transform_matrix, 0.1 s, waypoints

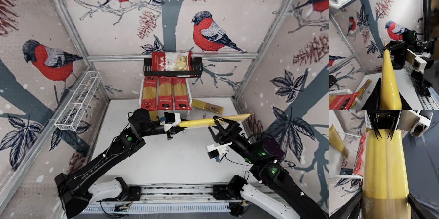R 186 -133 444, 69 69 20, -27 -1 96, 79. L 180 -30 446, 10 -99 4, -95 -11 -30, 17. Camera -118 58 900, 64 0 -77, -1 -100 -1
right matrix: -0.667 -0.269 0.695 0.186 0.723 -0.012 0.690 -0.133 -0.177 0.963 0.203 0.444; gripper: 0.079
left matrix: -0.305 -0.947 0.100 0.180 0.008 -0.107 -0.994 -0.030 0.952 -0.302 0.041 0.446; gripper: 0.017

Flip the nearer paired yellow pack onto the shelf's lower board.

right matrix: -0.557 -0.568 0.606 0.180 0.766 -0.069 0.640 -0.141 -0.322 0.820 0.473 0.497; gripper: 0.039
left matrix: -0.526 -0.844 0.107 0.177 -0.027 -0.109 -0.994 -0.029 0.850 -0.525 0.034 0.472; gripper: 0.000
